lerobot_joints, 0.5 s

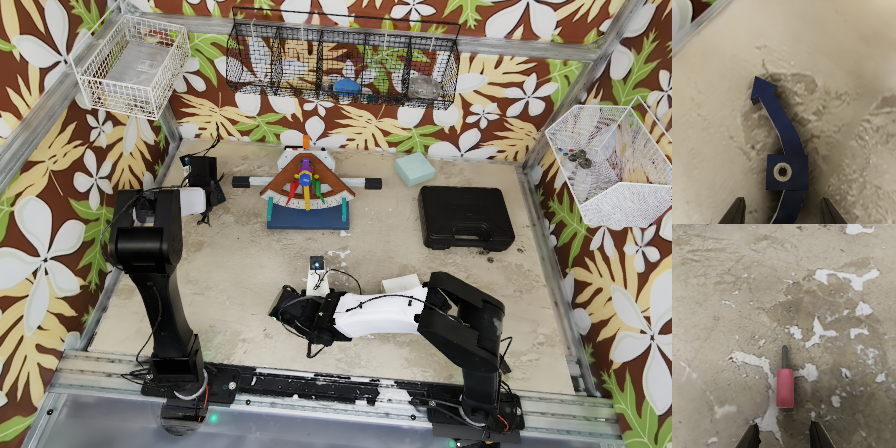R joints 74 110 64 -21 42 57, 215 52 42, 71 9 -70, 13 -99 1, 29. L joints 6 115 68 -2 -20 -22, 485 412 36, 57 40 -72, 57 -82 0, 43. Camera -158 2 876, 57 2 -82, 8 -100 3
{"right_j1.pos": 73.6, "right_j2.pos": 110.3, "right_j3.pos": 64.4, "right_j4.pos": -21.3, "right_j5.pos": 41.8, "right_j6.pos": 57.2, "right_grip.pos": 31, "left_j1.pos": 5.8, "left_j2.pos": 115.4, "left_j3.pos": 68.1, "left_j4.pos": -1.9, "left_j5.pos": -20.0, "left_j6.pos": -22.5, "left_grip.pos": 45}

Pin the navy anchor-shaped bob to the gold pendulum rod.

{"right_j1.pos": 70.4, "right_j2.pos": 113.6, "right_j3.pos": 64.1, "right_j4.pos": -15.4, "right_j5.pos": 40.0, "right_j6.pos": 53.3, "right_grip.pos": 30, "left_j1.pos": 6.9, "left_j2.pos": 120.3, "left_j3.pos": 70.8, "left_j4.pos": 2.1, "left_j5.pos": -19.1, "left_j6.pos": -20.5, "left_grip.pos": 46}
